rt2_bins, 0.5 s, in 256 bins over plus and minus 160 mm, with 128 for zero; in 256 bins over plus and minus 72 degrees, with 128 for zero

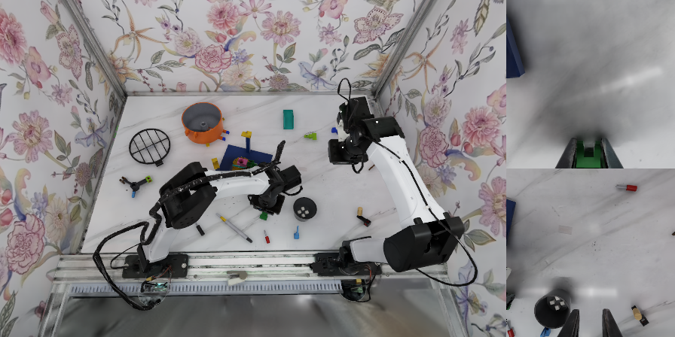R 272 -263 212, 31 0 -95, 1 -100 0, 19. L 188 -51 13, 3 -1 -100, -37 -93 0, 20. Camera -159 4 903, 50 -1 -87, -1 -100 0

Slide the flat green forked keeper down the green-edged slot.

0 128 128 128 128 128 128 202 145 112 195 118 149 156 255
